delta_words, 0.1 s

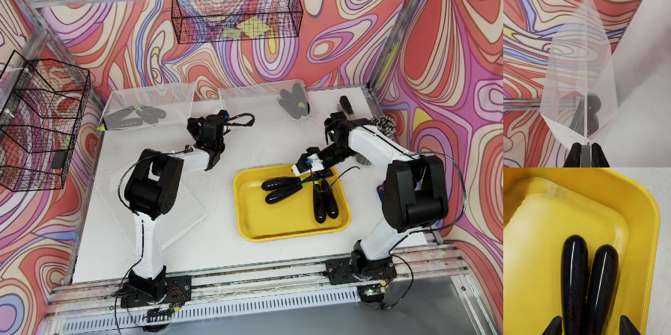R 130 750 406, -69 71 -14, -42 -24 88, 43. L -238 756 636, -58 22 79, 25 97 -9, 7. Camera 865, -2 86 50, 100 3 0

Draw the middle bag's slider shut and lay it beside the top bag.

R right 12 down 12 near 1 tipnear 1 tipright 3 open 1 L right 2 down 22 near 4 ccw 3 tipright 3 close 7
